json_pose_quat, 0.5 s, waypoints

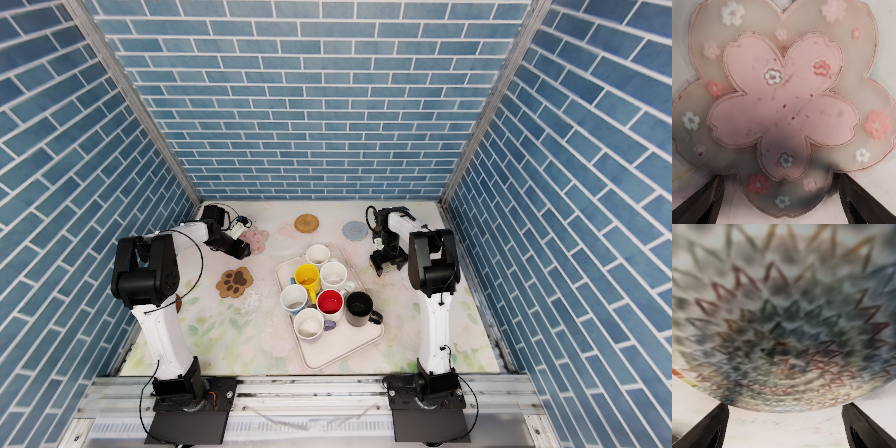R 371 -265 17, -25 -9 -96, 31 -95 0, 78. L 465 312 14, 31 -15 -94, -42 -91 0, 83. Camera -56 -60 801, 64 -1 -77, -1 -100 1
{"right": {"position": [0.371, -0.265, 0.017], "rotation": [0.023, 0.978, 0.156, -0.134], "gripper": 0.078}, "left": {"position": [0.465, 0.312, 0.014], "rotation": [0.038, 0.961, -0.214, 0.172], "gripper": 0.083}}

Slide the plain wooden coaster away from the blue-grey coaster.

{"right": {"position": [0.461, -0.255, 0.057], "rotation": [-0.009, 0.948, 0.315, 0.049]}, "left": {"position": [0.461, 0.312, 0.010], "rotation": [0.042, 0.962, -0.219, 0.158]}}
